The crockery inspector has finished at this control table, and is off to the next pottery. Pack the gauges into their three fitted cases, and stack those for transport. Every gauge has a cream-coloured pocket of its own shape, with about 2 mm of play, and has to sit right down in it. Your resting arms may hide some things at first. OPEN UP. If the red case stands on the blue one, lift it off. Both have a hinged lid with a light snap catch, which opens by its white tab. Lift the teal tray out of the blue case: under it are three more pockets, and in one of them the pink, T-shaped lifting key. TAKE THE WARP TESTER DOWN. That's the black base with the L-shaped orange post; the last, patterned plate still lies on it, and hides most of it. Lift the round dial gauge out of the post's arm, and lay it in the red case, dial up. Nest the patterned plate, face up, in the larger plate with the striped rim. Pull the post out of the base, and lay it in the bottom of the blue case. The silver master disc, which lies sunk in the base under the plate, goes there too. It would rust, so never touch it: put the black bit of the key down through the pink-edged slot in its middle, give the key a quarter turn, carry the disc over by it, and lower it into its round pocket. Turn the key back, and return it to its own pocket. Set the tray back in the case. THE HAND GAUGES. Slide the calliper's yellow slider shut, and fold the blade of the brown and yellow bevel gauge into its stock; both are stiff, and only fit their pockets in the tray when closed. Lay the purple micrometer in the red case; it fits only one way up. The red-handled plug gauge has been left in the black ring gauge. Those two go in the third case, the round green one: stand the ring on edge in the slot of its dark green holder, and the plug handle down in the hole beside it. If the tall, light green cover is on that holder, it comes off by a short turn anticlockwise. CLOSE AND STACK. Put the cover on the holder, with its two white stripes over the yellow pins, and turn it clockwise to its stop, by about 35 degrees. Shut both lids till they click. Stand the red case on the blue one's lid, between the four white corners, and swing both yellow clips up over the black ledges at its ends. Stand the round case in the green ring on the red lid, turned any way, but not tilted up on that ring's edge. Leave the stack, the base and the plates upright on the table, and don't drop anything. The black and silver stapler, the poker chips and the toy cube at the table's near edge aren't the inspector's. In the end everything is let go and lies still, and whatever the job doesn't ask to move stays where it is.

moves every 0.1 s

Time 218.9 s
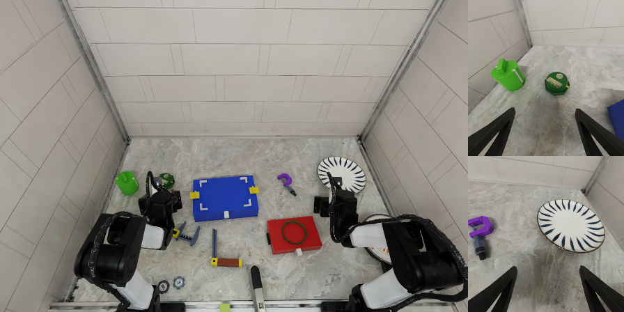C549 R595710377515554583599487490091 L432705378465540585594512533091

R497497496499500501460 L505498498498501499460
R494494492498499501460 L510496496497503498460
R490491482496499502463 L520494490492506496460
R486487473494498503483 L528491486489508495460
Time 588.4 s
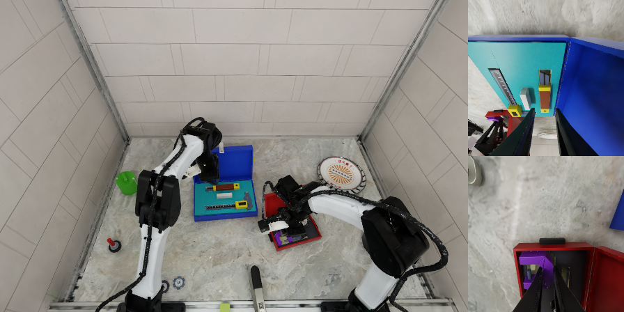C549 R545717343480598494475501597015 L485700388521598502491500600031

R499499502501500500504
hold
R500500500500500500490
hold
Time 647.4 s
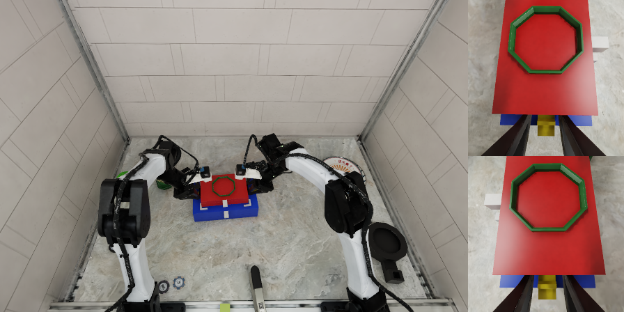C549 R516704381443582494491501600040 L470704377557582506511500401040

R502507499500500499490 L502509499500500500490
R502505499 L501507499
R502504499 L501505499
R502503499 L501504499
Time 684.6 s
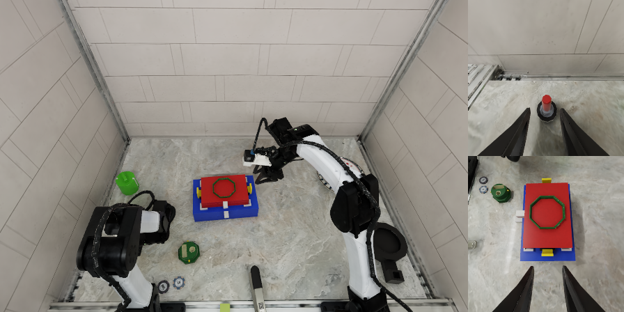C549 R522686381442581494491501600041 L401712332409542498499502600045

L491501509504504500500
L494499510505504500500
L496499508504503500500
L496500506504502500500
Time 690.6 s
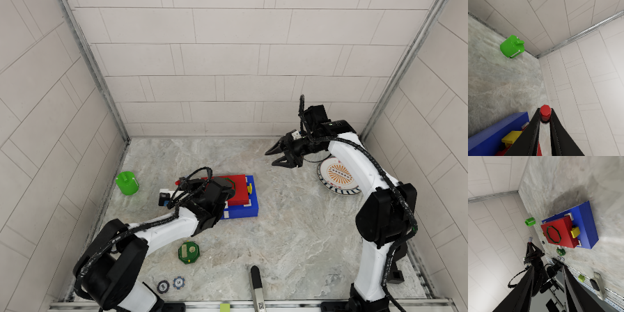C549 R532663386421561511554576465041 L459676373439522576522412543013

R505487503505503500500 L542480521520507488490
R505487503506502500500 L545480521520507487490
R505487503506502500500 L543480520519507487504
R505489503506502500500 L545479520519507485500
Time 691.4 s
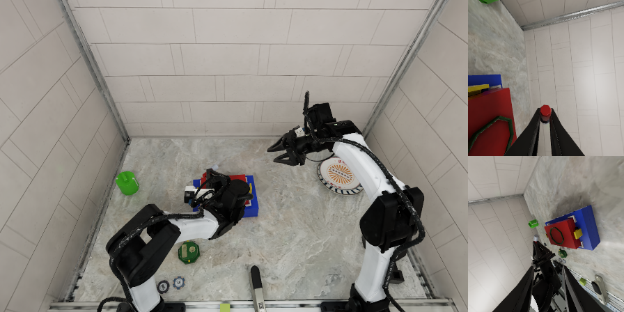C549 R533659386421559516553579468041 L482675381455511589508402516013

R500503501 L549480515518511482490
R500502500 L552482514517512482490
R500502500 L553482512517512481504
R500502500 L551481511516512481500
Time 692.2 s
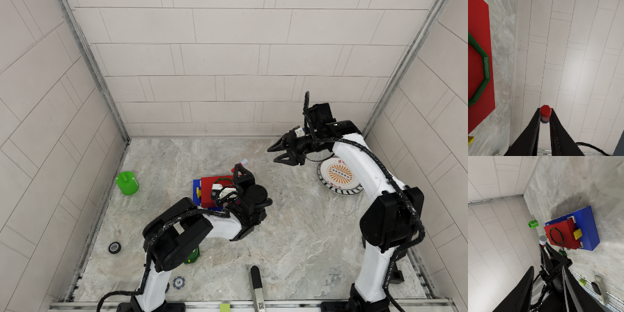C549 R533659386421560516553579468041 L507673386472500596486401496013

L530484503510508486490
L527485502509507488490
L525486502508507489504
L526487502507507490500
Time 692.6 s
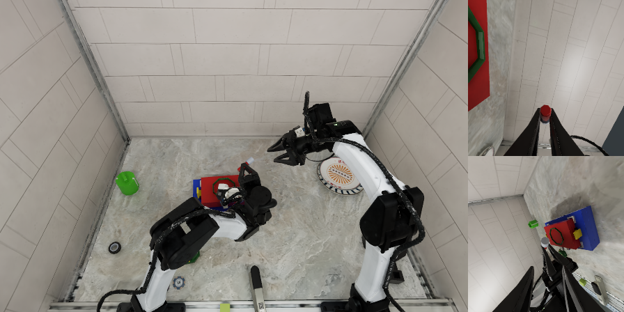C549 R533659386421560516553579468041 L512672386475498597480402493013

L525487501506507491490
L524487501506507491490
L523488501506507491504
L523489501506507491500
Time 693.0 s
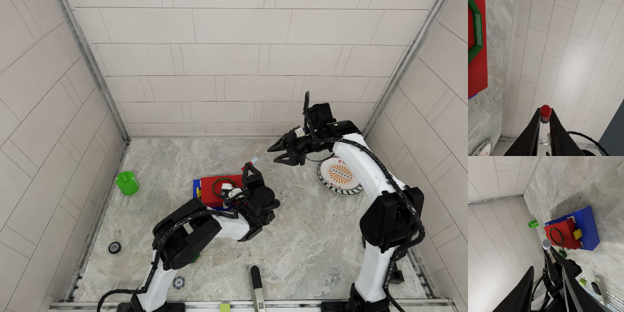C549 R533659386421560516553579468041 L515671386477497597477403492013

L522489501506507492490
L520489501506506492490
L517488501505506493504
L515488501505505493500
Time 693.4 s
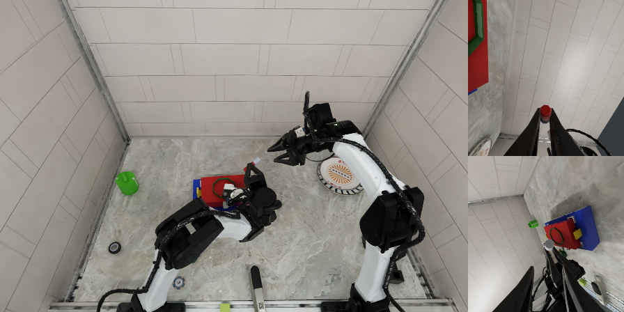C549 R533659386421560516553579468041 L516672386478497598476403492013

L514488501505505493490
L514488501505505493490
L514488501505505493504
L512490501504504494500
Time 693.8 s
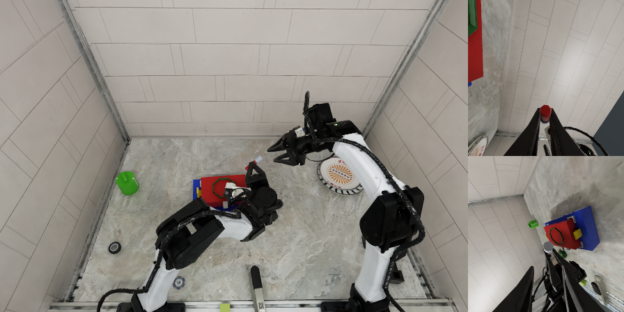C549 R533659386421560516553579468041 L519670386480495598472404490013

L508494500503503496490
L504498500
L501500500500501500504
hold
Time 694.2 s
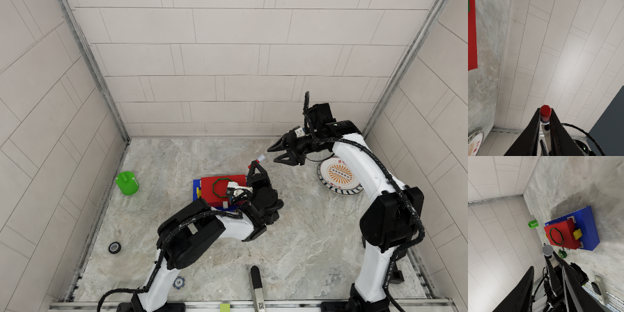C549 R533660386421560516553579468041 L520669386482494598469405489013

L499500500500500500490
L499501500
L499500500500500501504
R492503502500500500516
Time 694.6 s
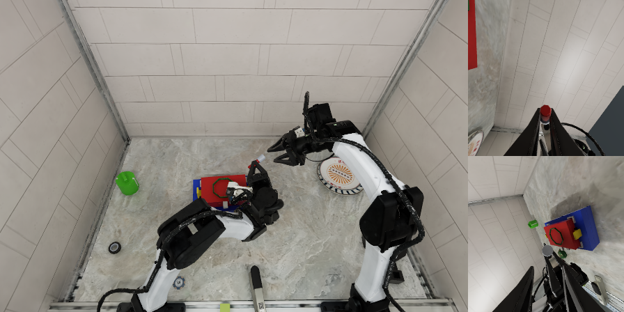C549 R533660386421560516553578468044 L520669386483494598469406489013

R486506505501500500516 L499501500500500501490
R487506506501500500509
R484507506 L499501500499499501504
R485506505
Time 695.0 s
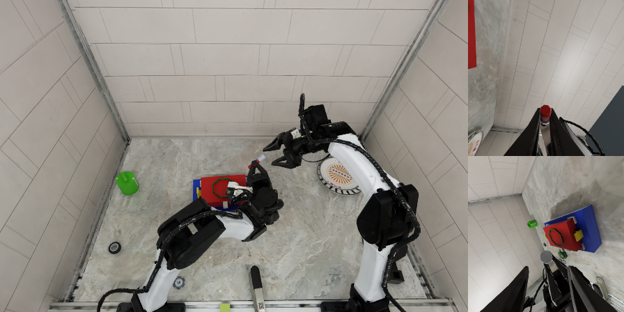C549 R530662387421560514553578467056 L520668386483494598469406488013

R485506505503501500500
R486506505503501500500 L499501500499499501490
R488505505503501500500
R489504505 L499501500499499501504
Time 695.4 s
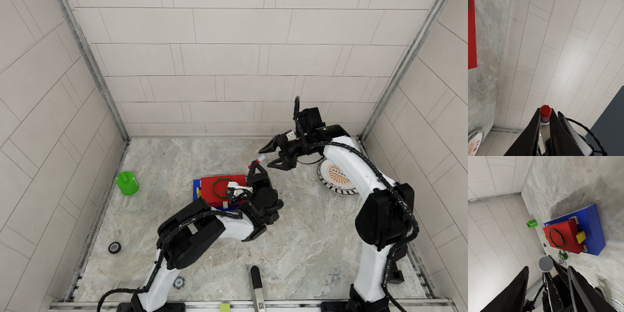C549 R527665387421560514553578467056 L520669386483494598469406489013

R490504504502501499500
R490505503 L499500500500500500490
R491503503
R494502504 L499499500500500500504
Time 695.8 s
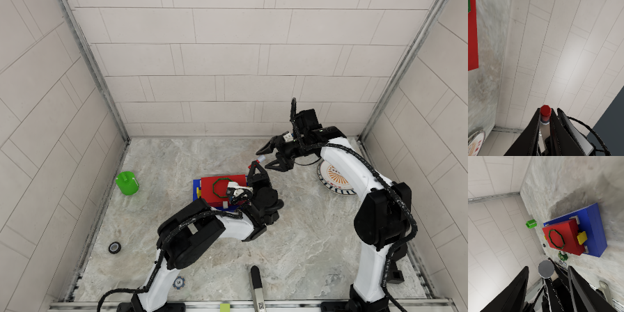C549 R525666387421560514553578467056 L520669386483494598470405489013

R495500504
R496499504 L499499500500500500490
R496499504
R496499504 L499499500500500500504
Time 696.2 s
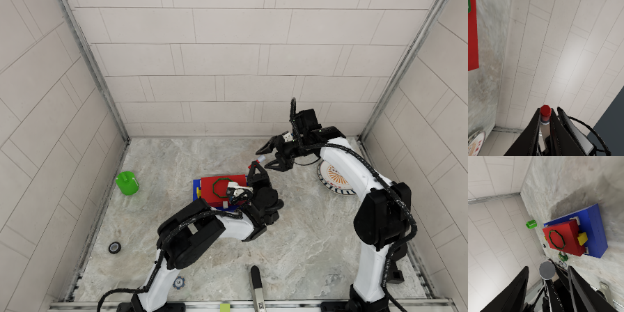C549 R525666387421560514553578467056 L520669386483494598470405489013

R497500503
R498499502
L499499500500500499490
hold
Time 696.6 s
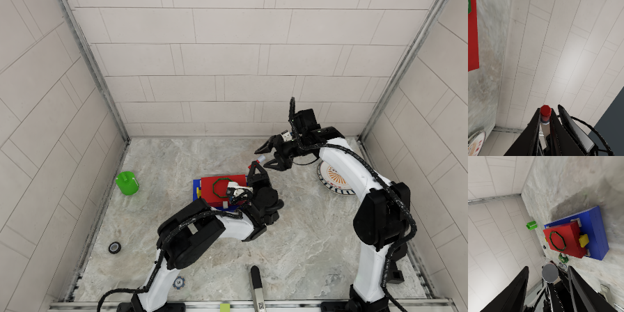C549 R524666388422560516553578468056 L520669386483494598470405489013

L499499500501500499504
L499498500
L499498500501500499490
L499498500
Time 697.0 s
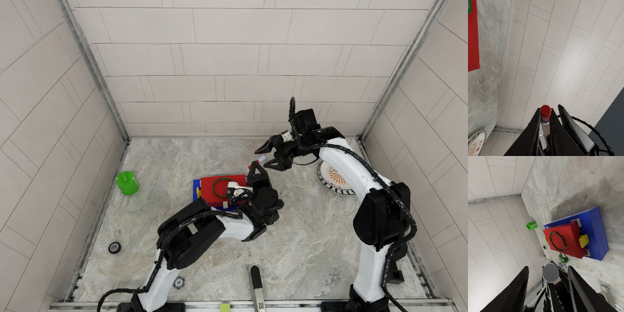C549 R524666388422560516553578468056 L520669386483494598471405490013

L499498499501500499504
L500499499
L500499499500500500490
R500500499500499500460
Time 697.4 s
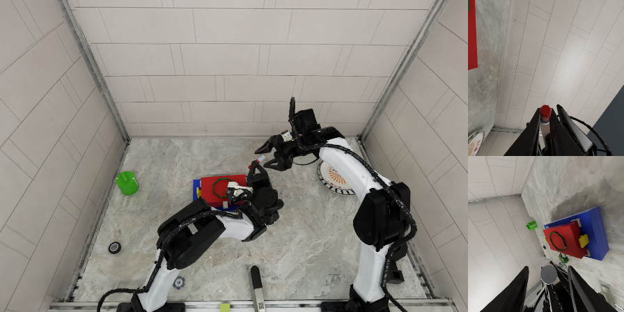C549 R524666388422560516553578468047 L520669386483494598470405489013

R500500499500499500460 L499501500500500500504
R500500499500499500475
R500499500500499500493
R500499500500499500494 L500501500500500501490
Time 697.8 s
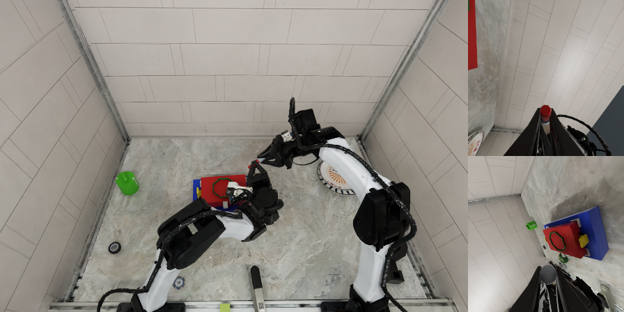C549 R524667388422560516554578468020 L520669386483494598469405489013

R500499500500499500494
R500499500500499500504 L500500500500500501504
hold
hold
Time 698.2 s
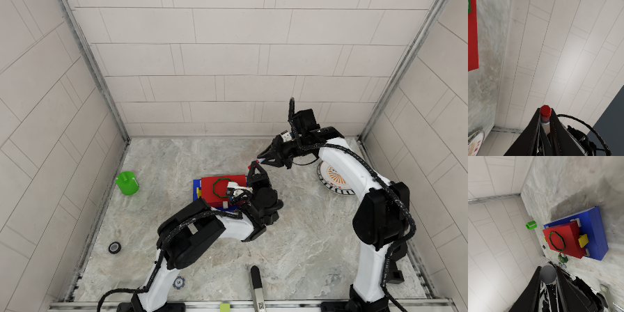C549 R524667388422560515554578468020 L520669386483494598470405489013

R500498500 L501500500500500500490
L501500500500500500514
L501500500500500500512
L500500501500500500509
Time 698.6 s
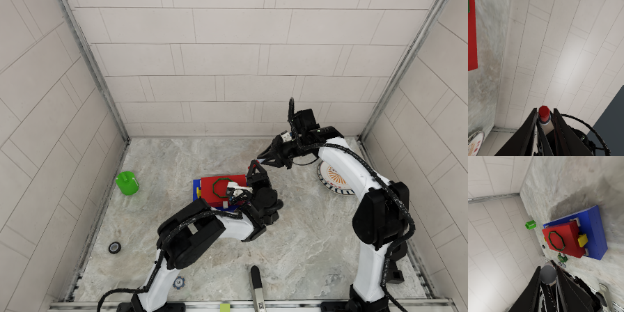C549 R524667387422561514555577468020 L520669386482494598470405488024

R500497501
R500496501
R500497501
R500498501 L501500490500499499500
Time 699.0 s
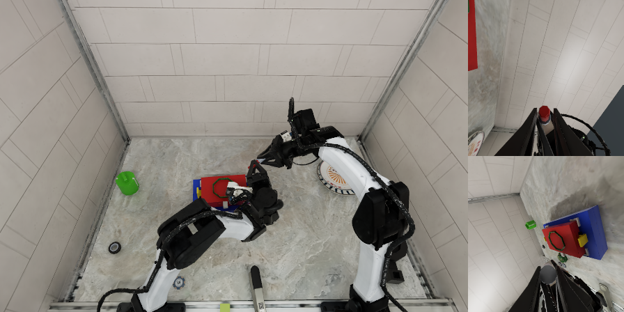C549 R524667388422561515554577468020 L520669386482494598470405488024

R500498501 L501500482
R500498501 L500500481500498499500
R500498501 L501499480
R500498501 L500495482
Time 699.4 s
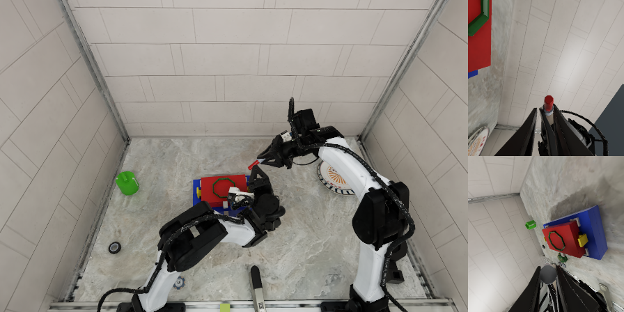C549 R524667388422561515554577468020 L521670381482494598470405489024

R500498500 L499495483
R499498500 L499495484500499499500
R499498500 L499495486
R500498500 L499495487
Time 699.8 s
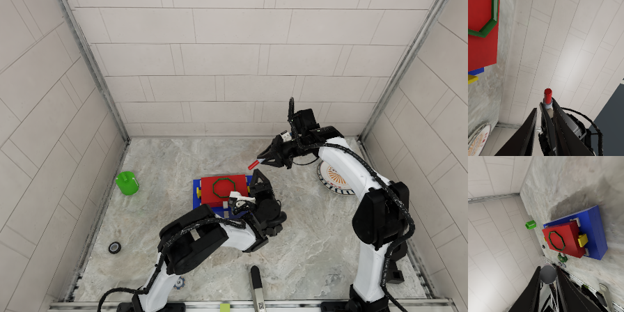C549 R524667388422561515554578468020 L522670377482494598470405489024

L499496488
L500498488
L499497490
L498497493
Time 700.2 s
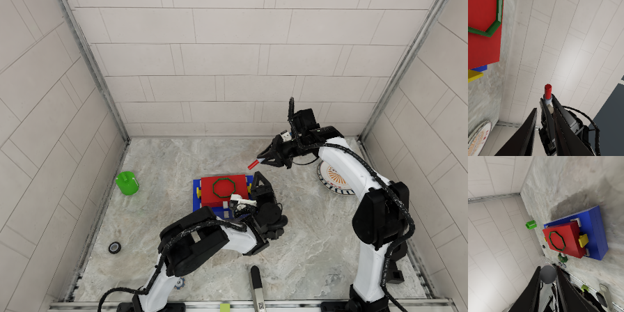C549 R524667388422560515554578468020 L523670375482494598470405489024

L498497495
L498497496
L498497496
L498497496
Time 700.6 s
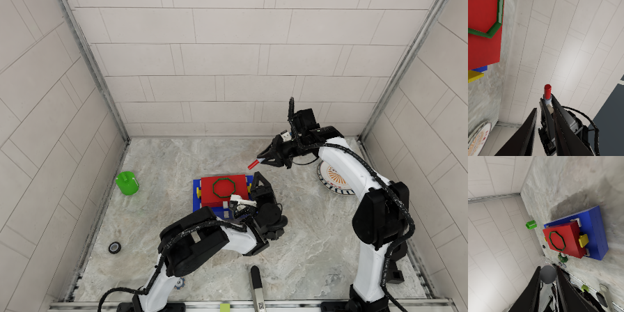C549 R524667388422560515554578468020 L522670375482494598470405489024

L499497496
L499498498
hold
hold
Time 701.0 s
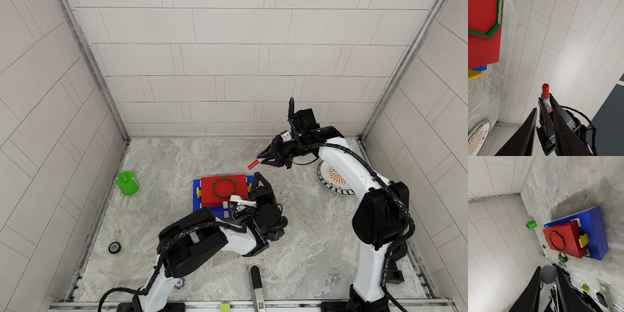C549 R524667388422560515554578468020 L522669374481494598469405488024

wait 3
L496501500498502503500
L492502500496503506500
L485502497492506511500
L481502496489509513500
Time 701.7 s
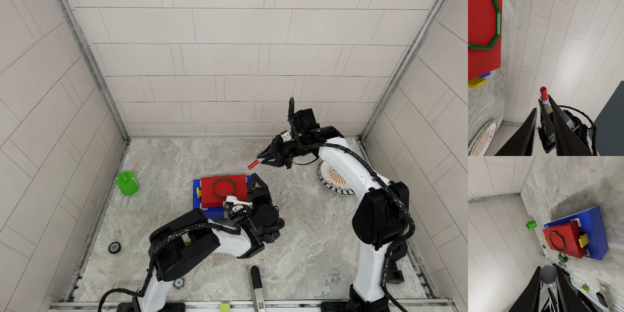C549 R524667388422560515554578468020 L519669371484497599475403493024

L475504494485511517500
L471507495483512519500
L468510493481512522500
L466513491480513523500
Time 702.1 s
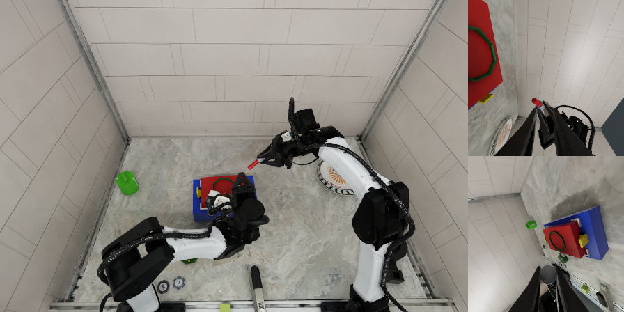C549 R524667388422560515554578468020 L507664368494507600490401506024

L477517493483510519500
R493503496506501495500 L475517492483510519500
R485507492512502490500 L473518490482511521500
R485507493513503489500 L474518491484509520500
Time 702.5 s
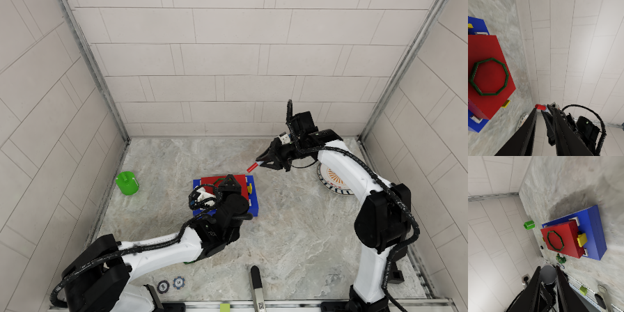C549 R522668384424563516557577471020 L498663365501519598505402519024

R479508490515503487500 L471510490484509519500
R479512490517504485500 L470510489483511520500
R483514492515505485500 L472512490484509519500
R480514489516504484500 L471507488484510518500
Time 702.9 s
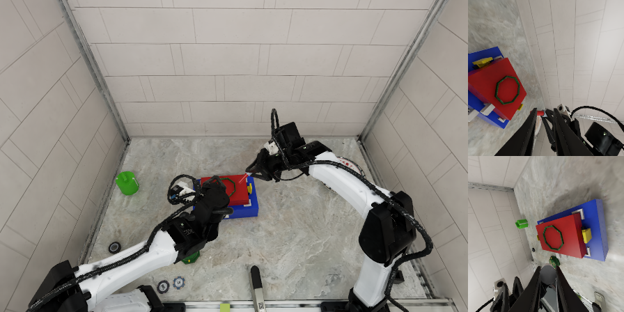C549 R513671376432569522567572482020 L487661362505530595520406528024

R480513490517505484500 L473507487483511519500
R482513489516505484500 L473504489484511518500
R480513486516505484500 L471495488485512517500
R480512487517505484500 L470493487485513517500
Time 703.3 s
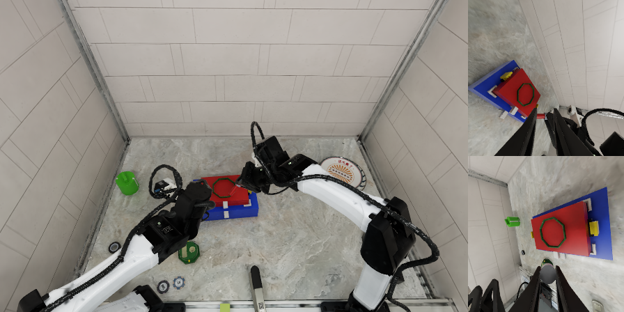C549 R505676368441575530577563492020 L476660358507543590536415537024

R484511490516505485500 L473494487486512516500
R483511489516505485500 L473494486486513516500
R483512489517505485500 L472495485485515517500
R484513490516505485500 L473494487485514516500
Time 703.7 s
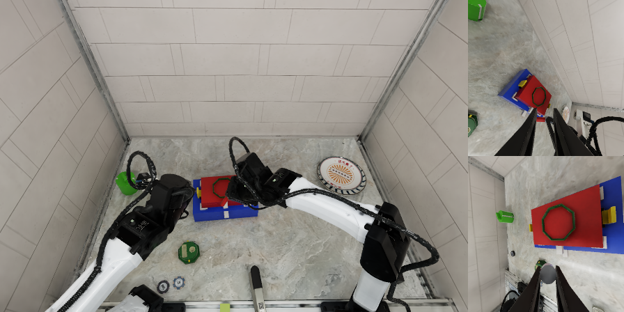C549 R497679359450578538585553501020 L465657355508553584551425543024

R482516487516505484500 L473491485486515516500
R481519488516506483500 L473491484485516516500
R483522491515506483500 L475493485486514515500
R481523490515505482500 L475492486487514514500
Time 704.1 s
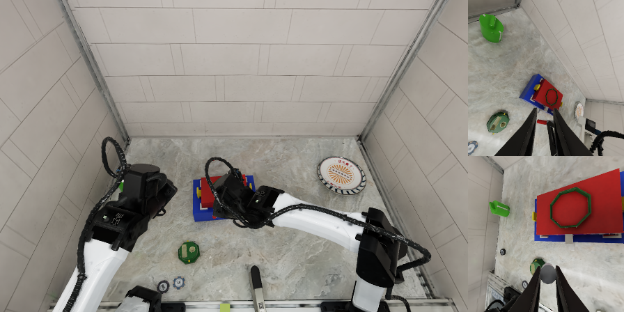C549 R490683349459579546590542510020 L454652351506563578565438545024

R481519489516505482500 L476495488487514514500
R483514491516505483500 L477495490488512512500
R482516487517505482500 L476490495490508511500
R484518486517505480500 L473486499493505509500
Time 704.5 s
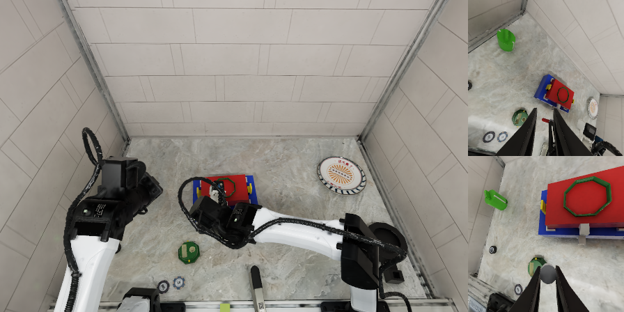C549 R481686342467577554594529516020 L444649348503570571574451546024

R487518488516505481500 L473485502495502508500
R487519485516504481500 L483490501497502505500
R488519486517504481500 L496495501497503502500
R492515492515505483500 L500498502498503500500
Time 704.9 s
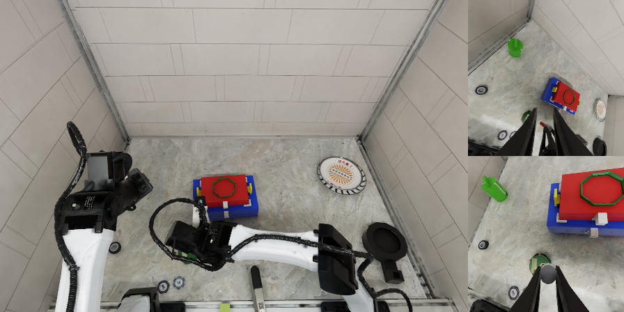C549 R472690333475575561597516521020 L439647348499572569577457546024

R493517492514504484500 L500497504
R497516495513504485500 L499496505
R497515497513504487500 L499496505
R500513499512504488500 L499497504
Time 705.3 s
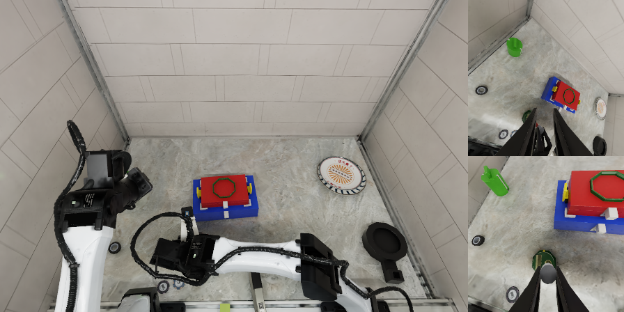C549 R468693329480573565597507522020 L439647348500573568578457546024

R501514502510503491500 L500498502
R501513505508503494500 L500498501
R499513506507503496500
R498514506507503497500
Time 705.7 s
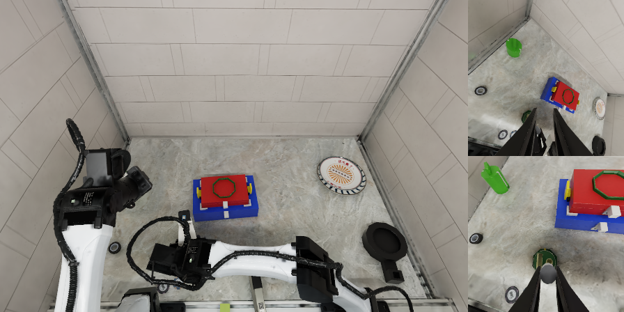C549 R467694328481573566597506523020 L439646349500573569577456546024

R499517506507503496500
R500519505506503495500
R502522505506503494500
R503523505506503494500
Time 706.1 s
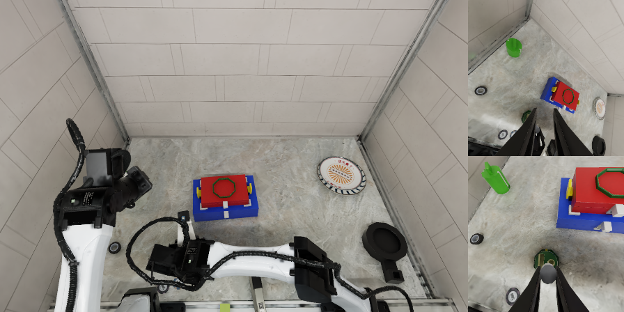C549 R466695328480572566597506522020 L439646349500573569577456546024

R504520505506502494500
R505518505506502494500
R505517504506502494500
R505514505506502494500
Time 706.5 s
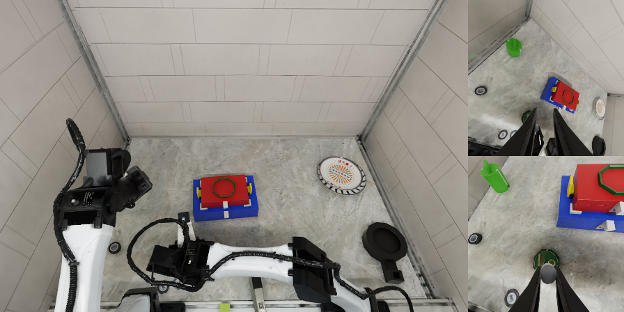C549 R466697328480572566597507522020 L439646349500573569577456546024

R505513505506502494500
R505514505506502494500
R505513504506502494500
R504511504505502495500
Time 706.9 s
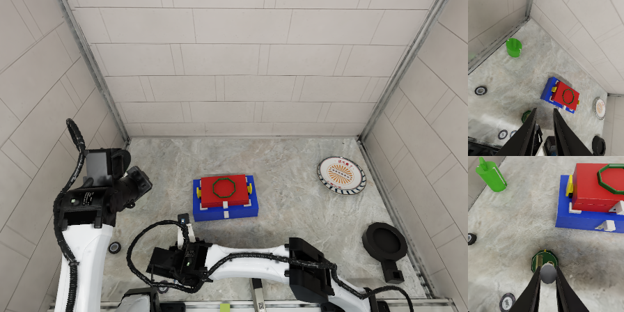C549 R466700328483571568598503522020 L439646349500573569577456546024

R504505503504502497500
R503499502503501498500
R502496502
R502498500
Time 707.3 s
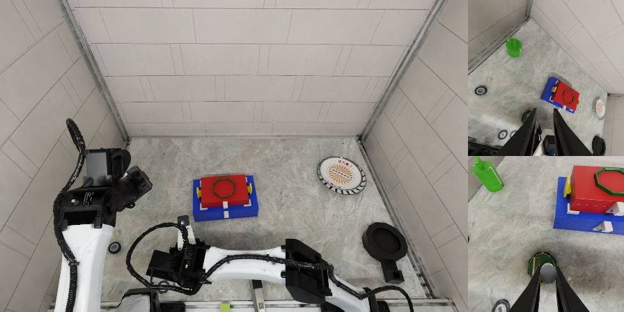C549 R467700329485569571598500521020 L439646349500573569577456546024

R501498499
hold
hold
hold
